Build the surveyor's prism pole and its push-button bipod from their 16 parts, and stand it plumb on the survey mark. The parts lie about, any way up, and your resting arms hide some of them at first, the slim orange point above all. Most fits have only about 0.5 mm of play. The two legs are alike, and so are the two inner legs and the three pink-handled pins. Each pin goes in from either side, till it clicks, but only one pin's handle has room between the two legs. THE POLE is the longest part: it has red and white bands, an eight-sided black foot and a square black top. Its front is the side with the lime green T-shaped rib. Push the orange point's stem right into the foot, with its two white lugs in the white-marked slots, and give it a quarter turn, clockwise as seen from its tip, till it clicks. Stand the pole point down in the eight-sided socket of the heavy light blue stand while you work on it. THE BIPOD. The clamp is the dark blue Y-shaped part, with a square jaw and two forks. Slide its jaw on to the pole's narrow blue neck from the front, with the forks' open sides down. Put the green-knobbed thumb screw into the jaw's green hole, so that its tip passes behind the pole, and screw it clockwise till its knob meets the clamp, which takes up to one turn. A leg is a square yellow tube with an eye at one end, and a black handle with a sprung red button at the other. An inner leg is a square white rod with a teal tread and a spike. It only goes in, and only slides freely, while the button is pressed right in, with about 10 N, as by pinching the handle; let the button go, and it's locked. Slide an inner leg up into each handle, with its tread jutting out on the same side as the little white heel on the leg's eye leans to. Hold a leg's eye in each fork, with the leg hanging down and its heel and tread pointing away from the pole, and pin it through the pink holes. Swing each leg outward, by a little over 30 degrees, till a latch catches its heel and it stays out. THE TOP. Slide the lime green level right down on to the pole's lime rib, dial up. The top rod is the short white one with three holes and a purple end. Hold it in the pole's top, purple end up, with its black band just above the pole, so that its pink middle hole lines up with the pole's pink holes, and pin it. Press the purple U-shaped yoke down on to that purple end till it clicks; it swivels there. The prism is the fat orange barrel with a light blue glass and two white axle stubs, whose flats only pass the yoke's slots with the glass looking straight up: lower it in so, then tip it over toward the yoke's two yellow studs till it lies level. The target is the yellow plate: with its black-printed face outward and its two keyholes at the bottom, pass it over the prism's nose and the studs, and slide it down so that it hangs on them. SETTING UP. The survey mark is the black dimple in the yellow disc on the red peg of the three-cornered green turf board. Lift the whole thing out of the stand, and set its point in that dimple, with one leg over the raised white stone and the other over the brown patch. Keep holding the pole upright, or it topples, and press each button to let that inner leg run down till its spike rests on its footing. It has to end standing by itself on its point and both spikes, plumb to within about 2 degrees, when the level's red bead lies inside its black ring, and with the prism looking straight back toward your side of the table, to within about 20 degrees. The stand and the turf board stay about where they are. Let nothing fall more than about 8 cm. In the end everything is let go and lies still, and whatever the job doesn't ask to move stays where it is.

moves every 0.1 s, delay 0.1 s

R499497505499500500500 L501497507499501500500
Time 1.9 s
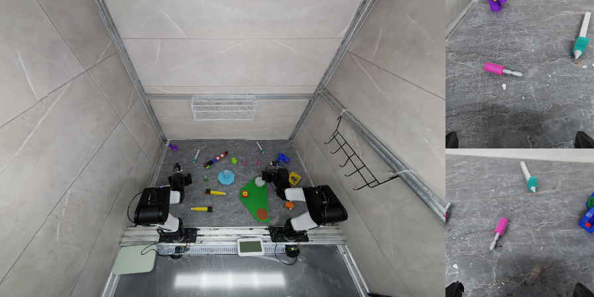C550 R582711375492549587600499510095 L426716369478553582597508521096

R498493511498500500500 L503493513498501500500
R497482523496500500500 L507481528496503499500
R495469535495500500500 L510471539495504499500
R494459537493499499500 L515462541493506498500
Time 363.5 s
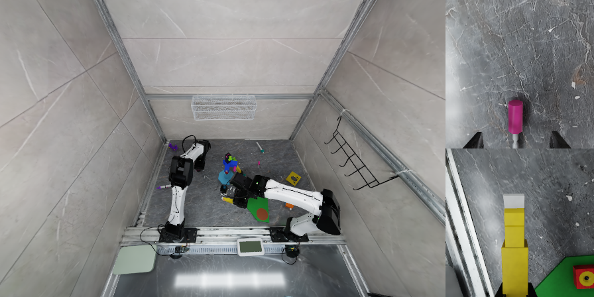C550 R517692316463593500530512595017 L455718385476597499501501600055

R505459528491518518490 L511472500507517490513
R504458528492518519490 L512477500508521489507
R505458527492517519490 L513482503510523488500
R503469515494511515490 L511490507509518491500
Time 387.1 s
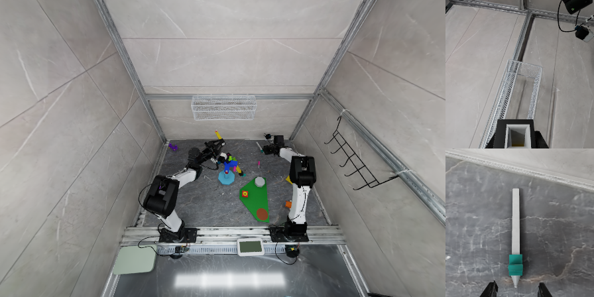C550 R586716428481573565596500528036 L500648387577481561523597502027

R496521508
R496513507
R496508507
R496506507
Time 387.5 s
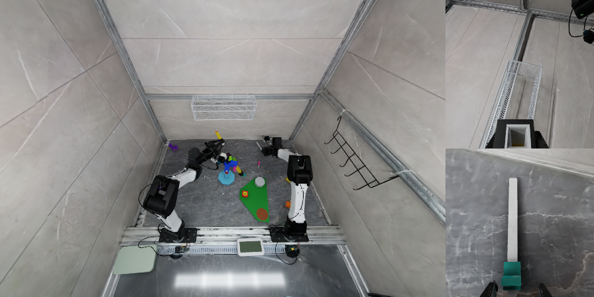C550 R586723430481574565596500528036 L500648387577481561523597502027

R496507506
R497509505
R496510504
R496510504
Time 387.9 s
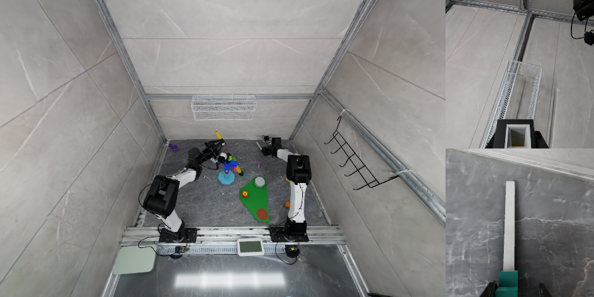C550 R586725432481573565596500528036 L500648387577481561523597502027

R496508503
R495505502
R495503501
R495501500
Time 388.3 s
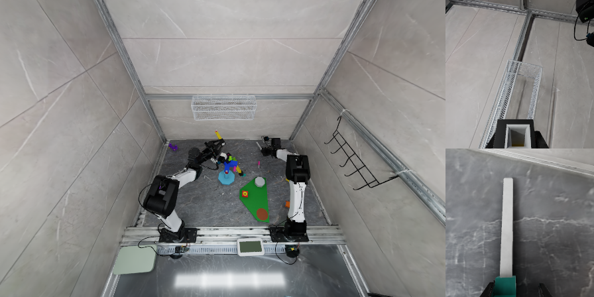C550 R587726433482573565596500528036 L500648387577481561523597502027

R495502500
R495502500
R495502499
R496502499
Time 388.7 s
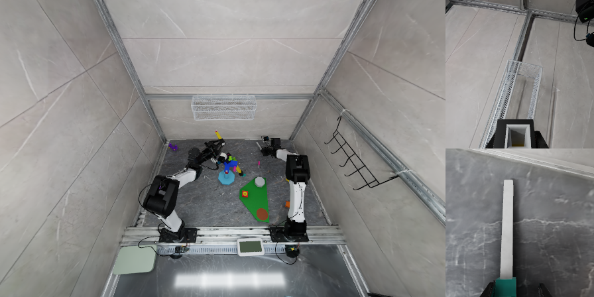C550 R586726433481573565596499528036 L500648387577481561523597502027

R498502499
hold
R501502499
R501502499
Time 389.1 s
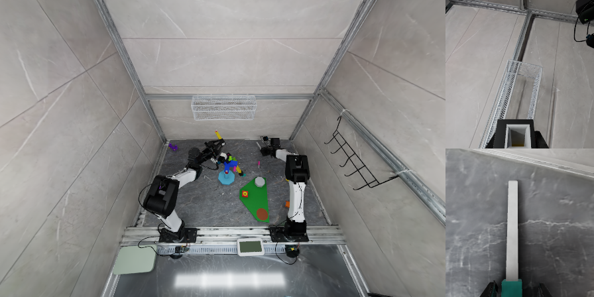C550 R585726433481573565596500528036 L500648387577481561523597502027

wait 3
R501501499500500500463
R501501499500500500463
R501501499500500500484
R501501499500500500485
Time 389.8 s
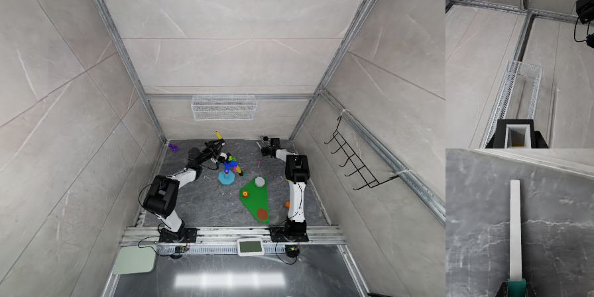C550 R585726433481573565596500528016 L500648387577481561523597502027

R500501499500500500485
R500496500 L500501500
R499491500
R499478499
R498466498500500501490
R493454492500501504490
R487443486501501507490
R486442487503501508490
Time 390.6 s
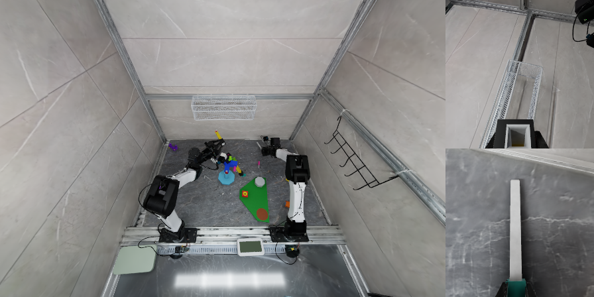C550 R585723431481575564597502526016 L500648387577481561523597502027

R479443481504500511490
R473450476503500513490
R470456471501500515490
R467452473502500516490
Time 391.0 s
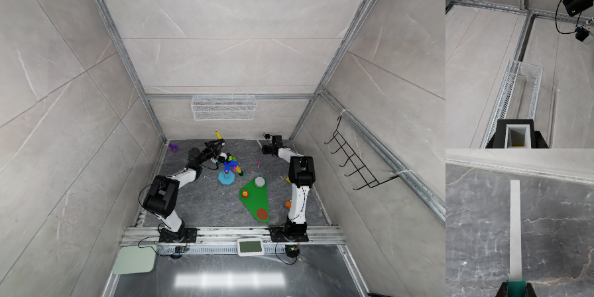C550 R580713424476573564597511524016 L500648387577481561523597502027

R467447475504500517490
R468445475504500518490
R469446475504500518490
R468447474504500518490
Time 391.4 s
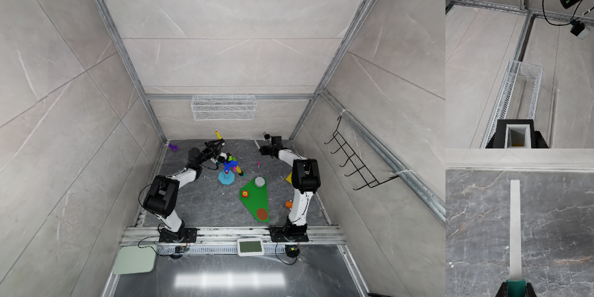C550 R573705417468570564595523522016 L500648387577481561523597502027

R468449473503500518490
R467450472502499518490
R468449472501499518490
R469450472501499518490
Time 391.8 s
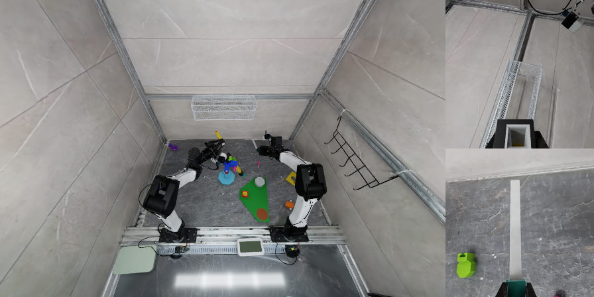C550 R563694409458564565590539519016 L500648387577481561523597502027

R469452470500498518490
R469454468499498518490
R470456467498498517490
R470456466497497517490
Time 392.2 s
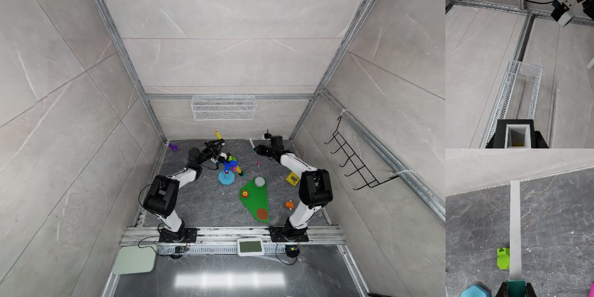C550 R556685402451558565584551518016 L500648387577481561523597502027

R470457465496497517490
R471459464495497517490
R471461463494497516490
R472462462493496516490
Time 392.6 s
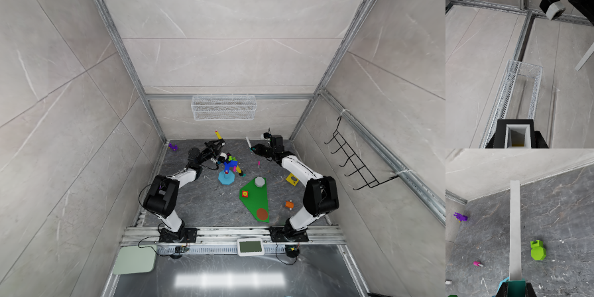C550 R546673393441551562574565517016 L500648387577481561523597502027

R473463462493496516490
R473463462492496516490
R473463461491496515490
R473463462491496515490
